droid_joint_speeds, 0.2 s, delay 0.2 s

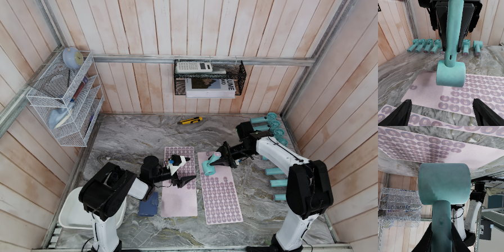R joints 14 106 77 -49 -61 98, 326 -77 167, -10 88 -47, -98 -16 -10, 22. L joints -26 110 35 66 47 11, 322 13 119, 29 -95 -11, -96 -28 -7, 79. Camera -93 48 896, 64 -3 -76, -2 -100 3

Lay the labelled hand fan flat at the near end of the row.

[-0.12, -0.33, -0.07, -0.45, 0.60, -0.16, 1.00, 0.02, -0.06, -0.03, -0.05, -0.02, 0.05, 0.00]
